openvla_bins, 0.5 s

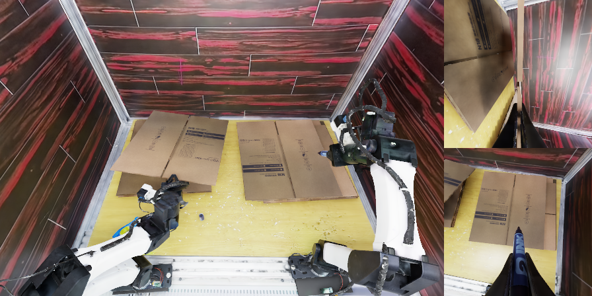R 360 21 715, -8 5 100, 99 -12 9, 18. L -178 111 812, -9 -65 76, 7 -76 -64, 5. Camera 874, -1 -61 -79

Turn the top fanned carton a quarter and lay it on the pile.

128 128 128 128 128 128 0 119 125 130 127 115 112 0
